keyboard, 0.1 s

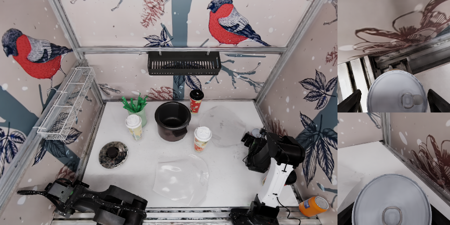R 535 875 527, 46 29 84, 87 2 -49, 90. L -451 849 181, -52 83 18, 32 0 95, 89. Camera 908, 0 77 63, 100 0 0

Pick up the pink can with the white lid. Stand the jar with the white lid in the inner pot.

R> a1 f1 s1
